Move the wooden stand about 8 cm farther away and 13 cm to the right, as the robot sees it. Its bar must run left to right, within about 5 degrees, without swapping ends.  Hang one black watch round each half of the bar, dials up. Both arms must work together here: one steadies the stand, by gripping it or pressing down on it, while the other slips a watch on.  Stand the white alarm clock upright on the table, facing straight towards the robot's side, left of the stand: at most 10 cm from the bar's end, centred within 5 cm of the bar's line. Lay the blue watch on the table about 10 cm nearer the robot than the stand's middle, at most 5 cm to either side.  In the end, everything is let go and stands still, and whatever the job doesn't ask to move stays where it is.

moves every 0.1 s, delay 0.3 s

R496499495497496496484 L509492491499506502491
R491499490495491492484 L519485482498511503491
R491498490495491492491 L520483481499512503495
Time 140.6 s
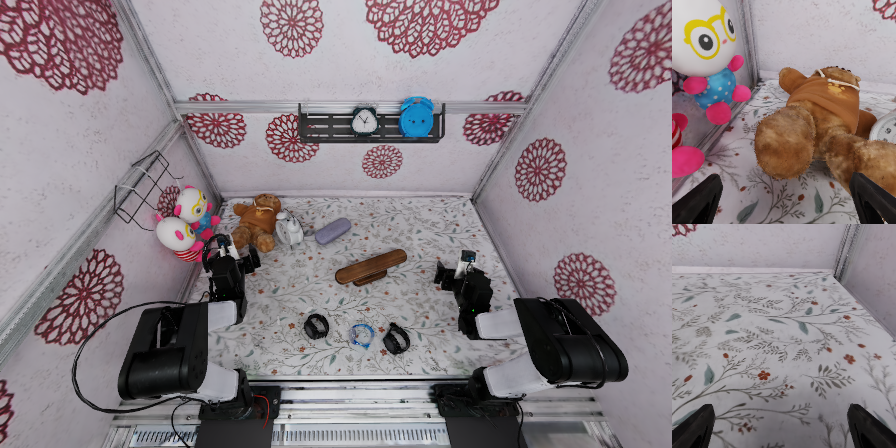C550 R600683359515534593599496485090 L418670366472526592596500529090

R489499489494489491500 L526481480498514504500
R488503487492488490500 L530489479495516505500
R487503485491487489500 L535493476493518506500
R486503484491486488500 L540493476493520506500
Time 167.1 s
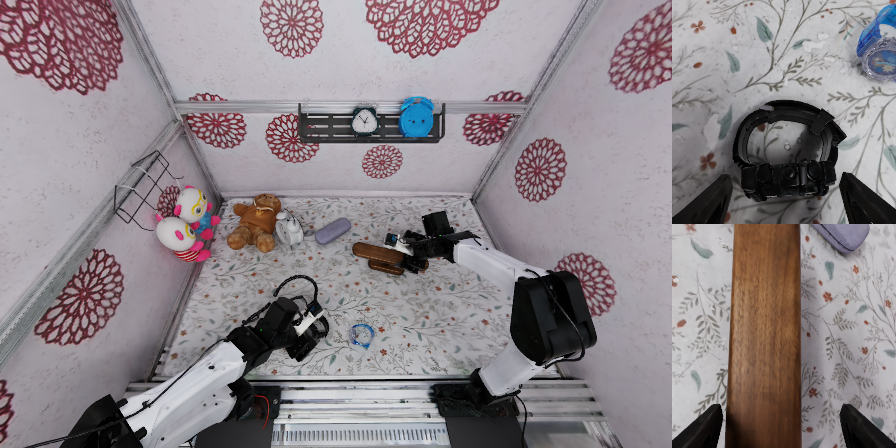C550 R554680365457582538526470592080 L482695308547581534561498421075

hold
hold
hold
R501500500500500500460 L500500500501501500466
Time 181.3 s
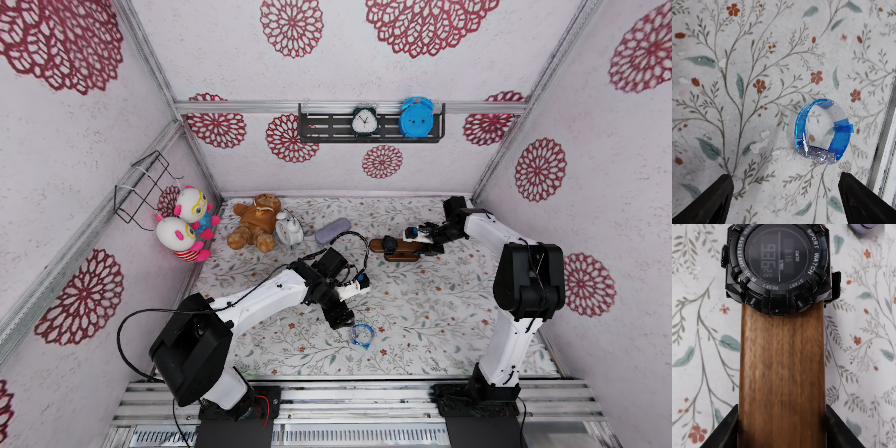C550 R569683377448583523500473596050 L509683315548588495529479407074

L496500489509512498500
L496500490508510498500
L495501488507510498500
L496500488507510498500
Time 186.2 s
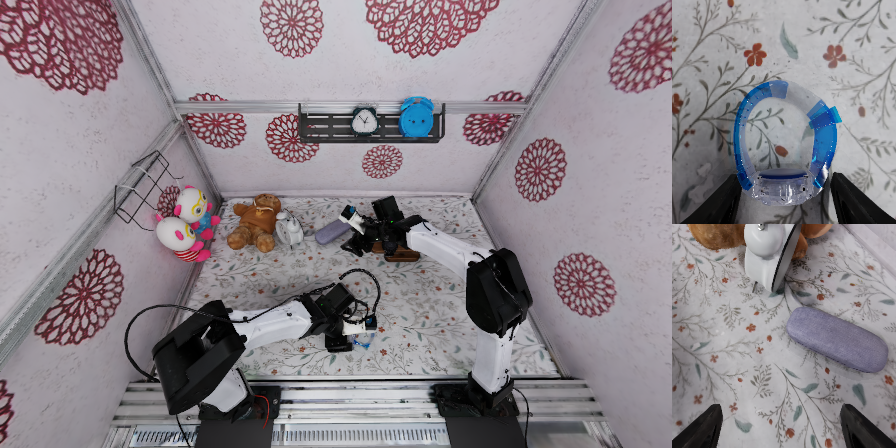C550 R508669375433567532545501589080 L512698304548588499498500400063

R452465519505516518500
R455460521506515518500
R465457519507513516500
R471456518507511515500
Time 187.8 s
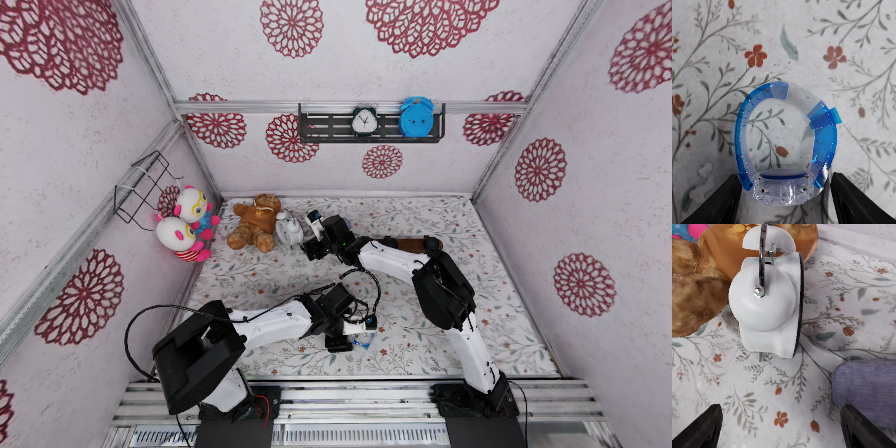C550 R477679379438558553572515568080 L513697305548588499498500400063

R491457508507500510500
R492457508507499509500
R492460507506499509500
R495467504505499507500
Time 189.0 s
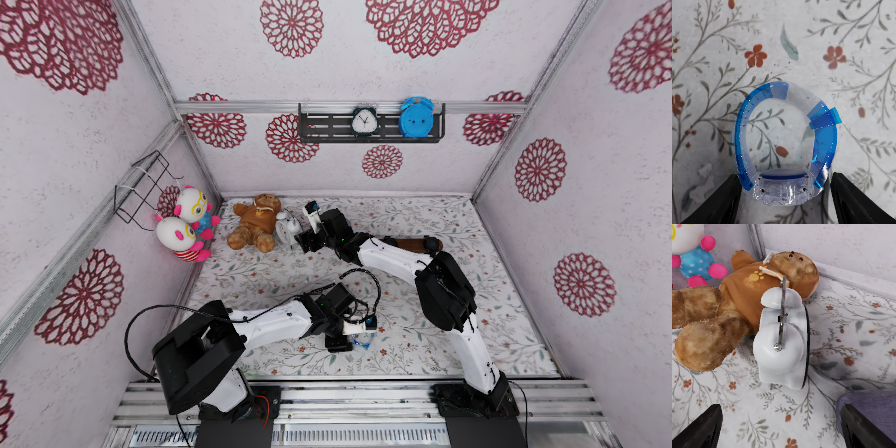C550 R474668381433548556571517569080 L513697305548588499498500400063

R501505499
R501505499
R501505500
R501505500
R501505500
R501505499
R501505499
R493512507
R485517515499501499500
R479521521
R478531521498501497500
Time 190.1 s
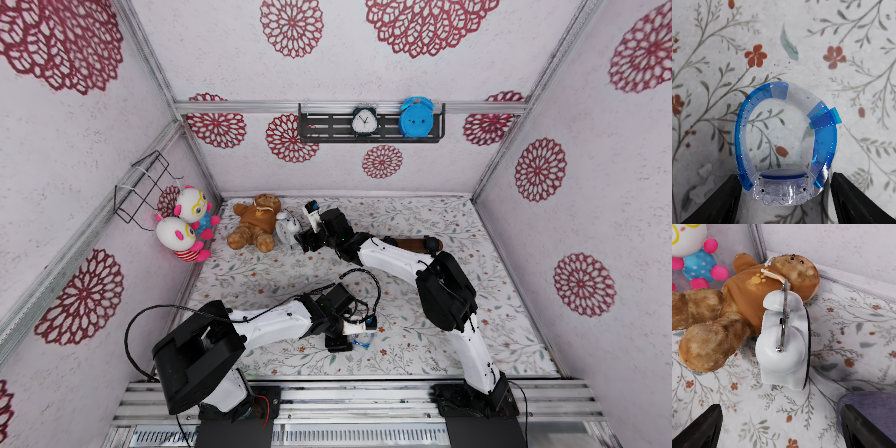C550 R474667381433548556570518569080 L513697305548588499498500400063

R488534513496501496500
R490533510496501495500
R490529509496501496500
R487524511497501497500
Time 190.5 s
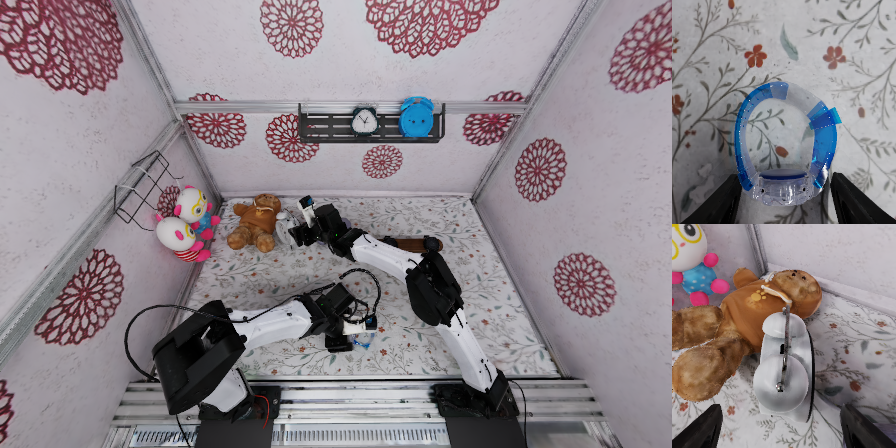C550 R468667387431545558570518569080 L513697305548588499498500400063

R491525507497501497500
R493528505497501496500
R494528504496501496500
R492526505497501497500
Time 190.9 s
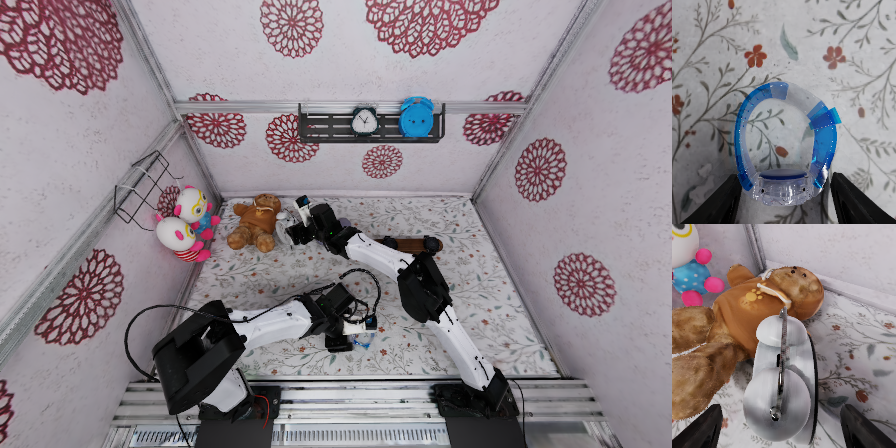C550 R465670391432545557570518569080 L513697305548588499498500400063

R492526505497501497500
R493526504497500496500
R493527504497500496500
R495526502497501496500
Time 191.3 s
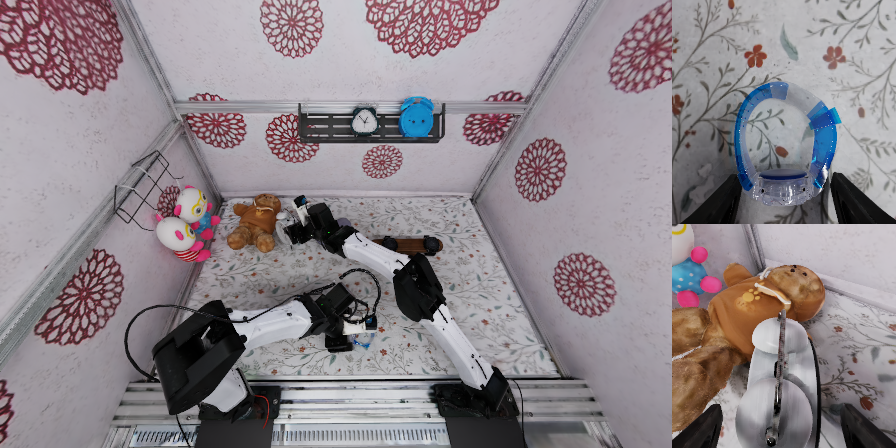C550 R463672392432545557570518569080 L513697305548588499498500400063

R497525500497501496500
R498524499497501496500
R498522499497501496500
R498521500498501497500
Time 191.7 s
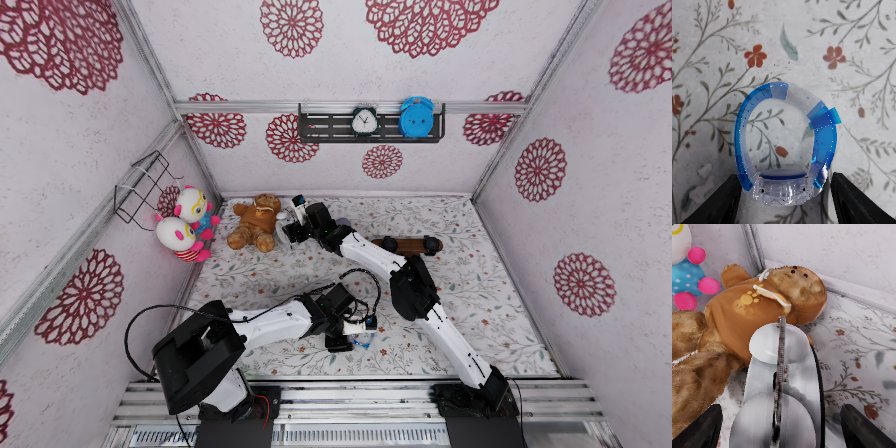C550 R461673394432545557570518569080 L513697305548588499498500400063

R499521499498501497500
R501515499498500497500
R501507500
hold
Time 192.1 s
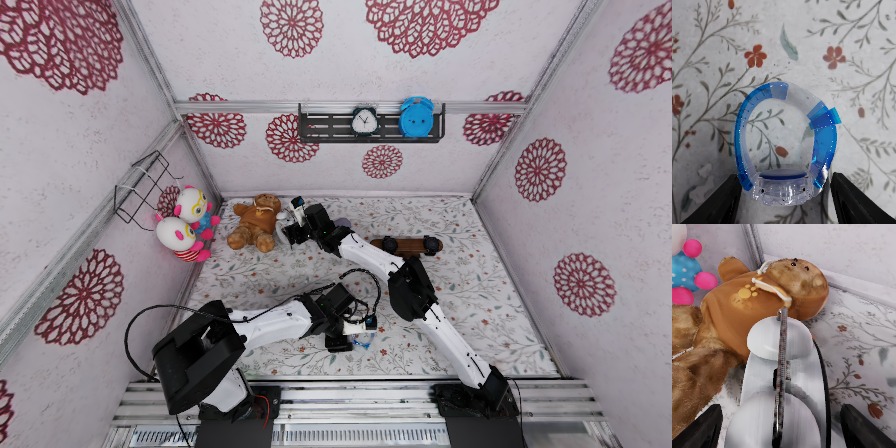C550 R460676394433547557570518569080 L513697305548588499498500400063

R500496502
R500495502
R500497501
hold
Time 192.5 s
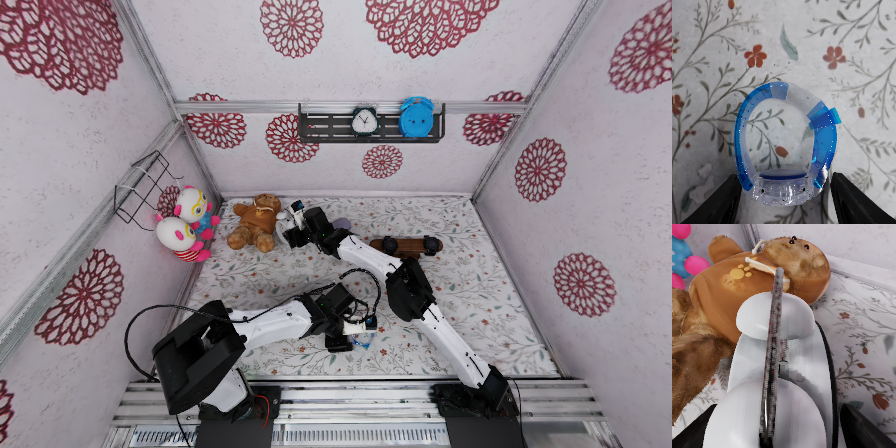C550 R461680393434550556571518568080 L513697305548588499498500400063

hold
R500499501500500501462
R500499500500500501462
R500499500500500501479
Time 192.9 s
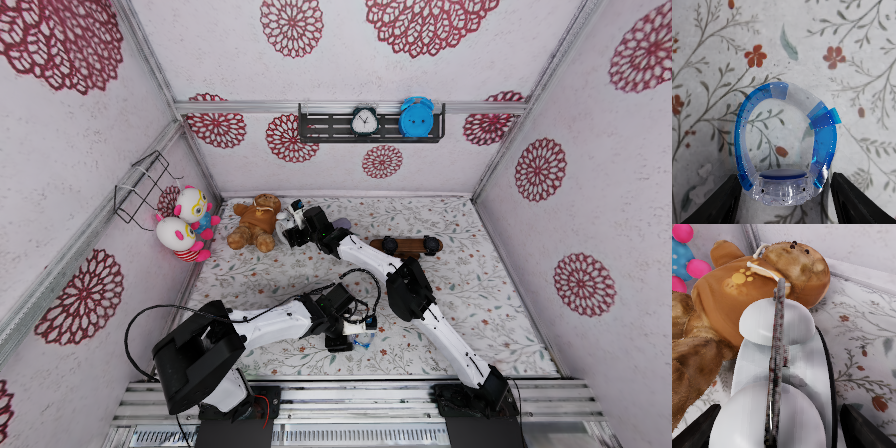C550 R461679393434550556571518568080 L513697305548588499498500400062

R500500500500500500485
R500500500500500500485
R500500500500500500485
R502491499500498500490
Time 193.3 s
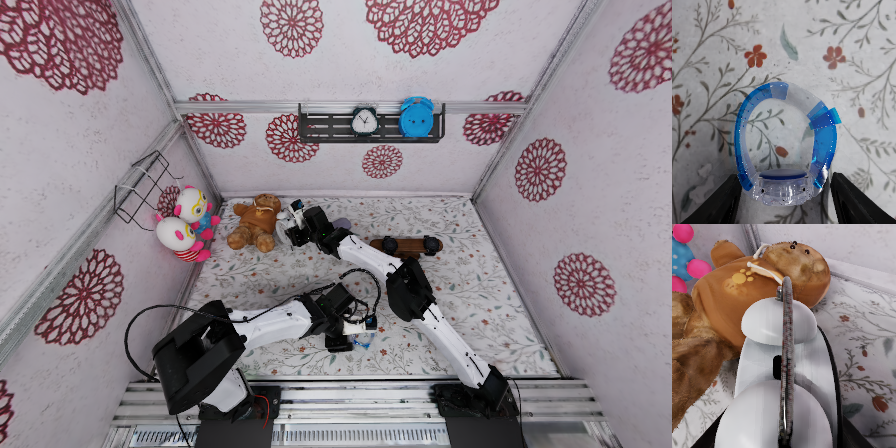C550 R460679393434550556571518568058 L513697305548588499498500400062

R503482499500497500490
R516473493501490500490
R529465488501483500490
R540459483500479500490
R542453484502478501490
R535449485505479503490
R530444480506478505490
R528439477507477506490
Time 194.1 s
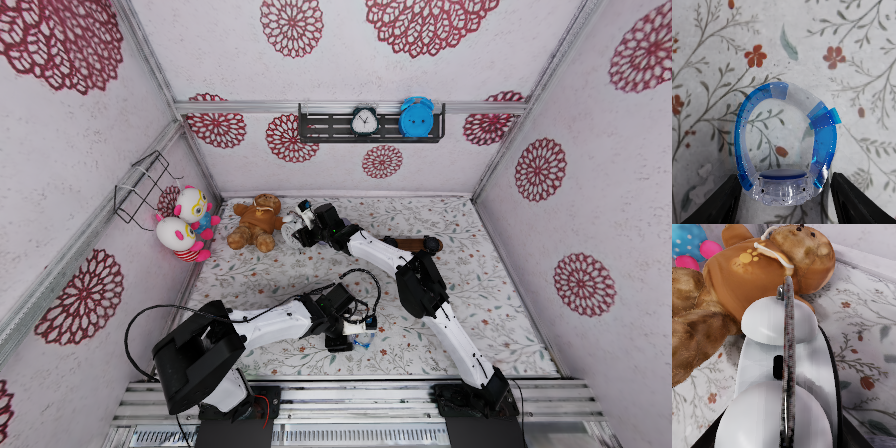C550 R470679390429554545563519575058 L513697305548588499498500400062

R525436476508477507490
R528435477509477508490
R532437477509477509490
R531443476509478508490
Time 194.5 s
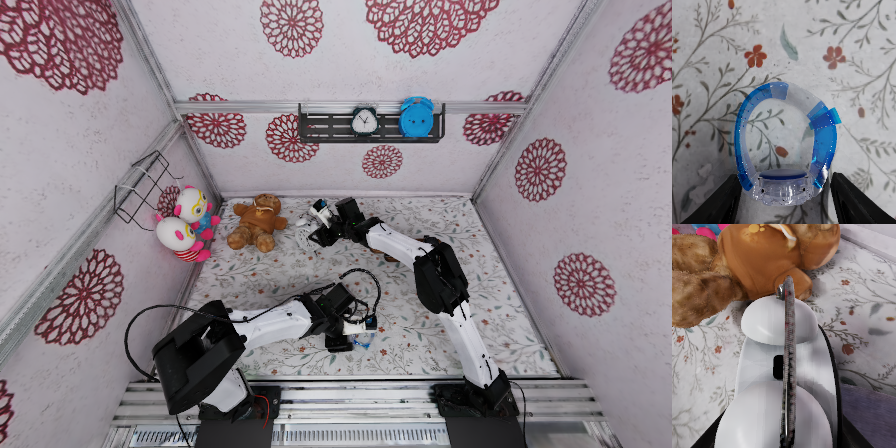C550 R483677387425558531551521583058 L513697305548588499498500400062

R534453477508478508490
R535461477507477507490
R533467476506477507490
R531478480505477507490
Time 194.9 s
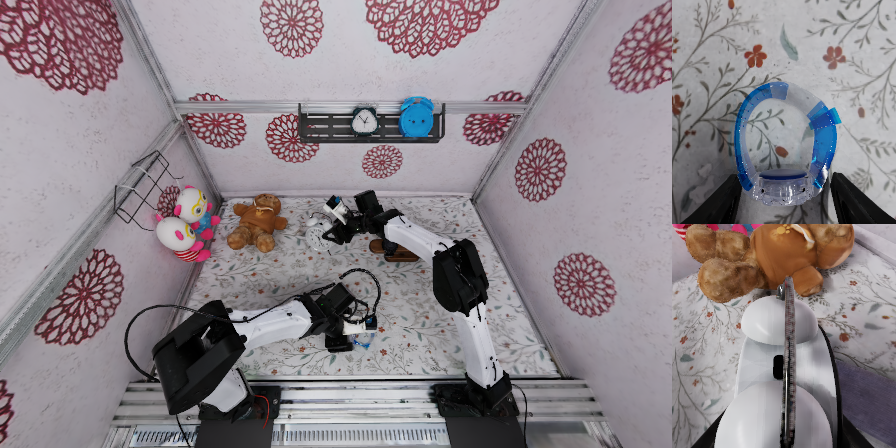C550 R494670383420556520537521590058 L513697305548588499498500400062

R528485484505477508490
R523490487505477508490
R514498491504479509490
R508505490501482508490
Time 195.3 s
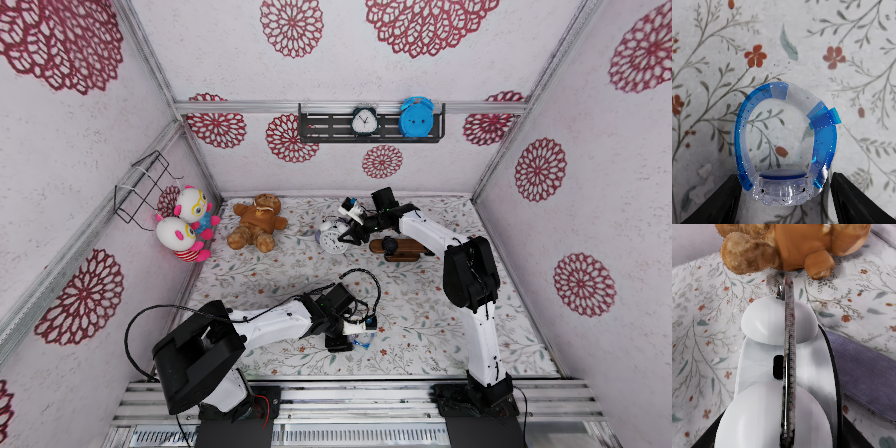C550 R506671381418556508523521595058 L513697305548588499498500400062

R503506487499484507490
R500499488499486508490
R498491489500489509490
R499492489499492507490
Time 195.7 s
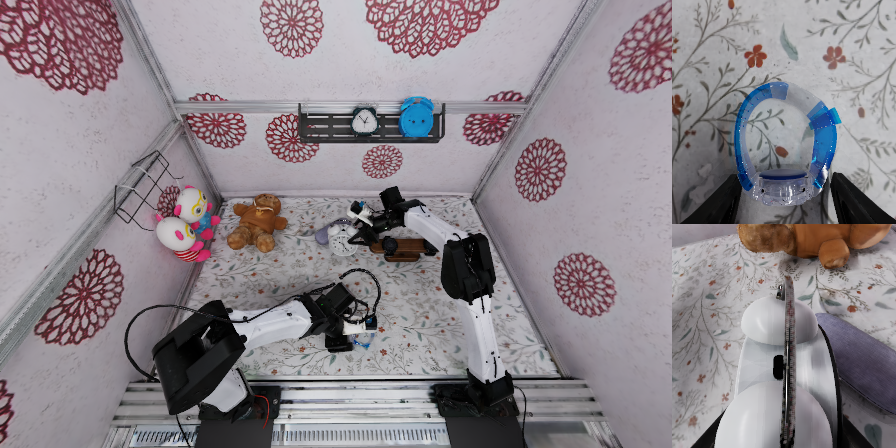C550 R513677382417556498509517598058 L513697305548588499498500400062

R499495489497494506490
R499495490496496506490
R499498491496497505490
R500501492496497505490
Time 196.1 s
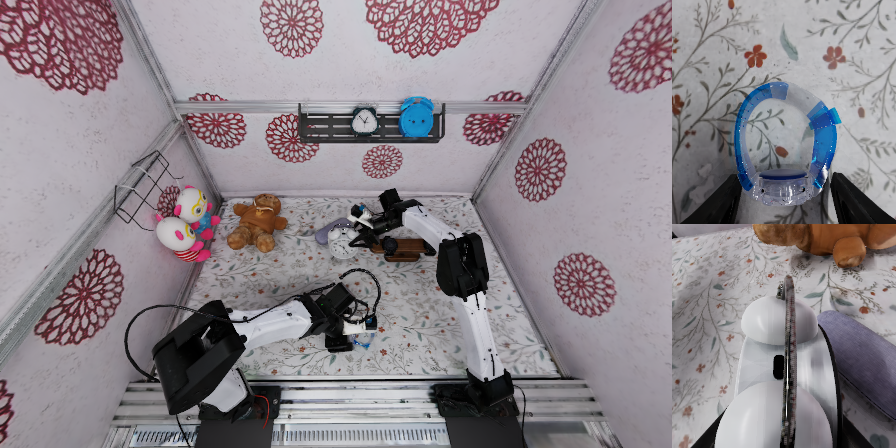C550 R513679381416554493501515599058 L513697305548588499498500400062

R500503492496497505490
R500504492496497504490
R500503492495498504490
R500503492495498503490
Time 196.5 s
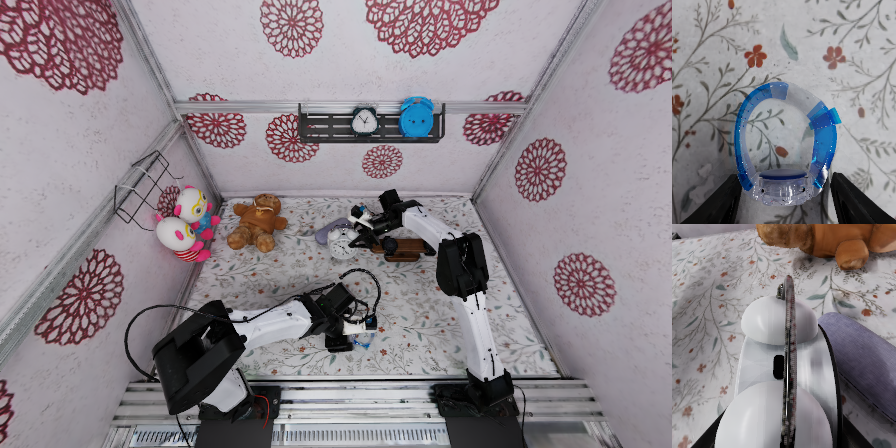C550 R512679381415552492499514599058 L513697305548588499498500400062

R500503492495498503490
R500503492496498503490
R500503492496498503490
R500503492496498502490
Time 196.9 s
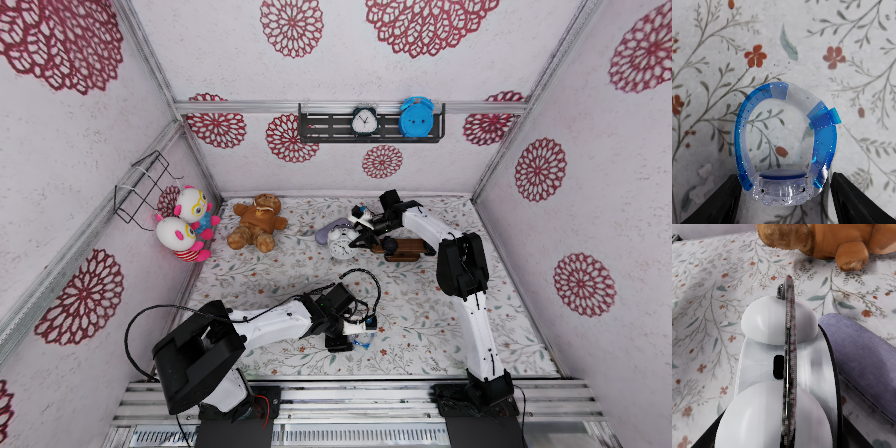C550 R512679381415552492499514599058 L513697305548588499498500400062

R500503493496498501490
R500504494496499500490
R500503494496499500490
R501503496497500499490
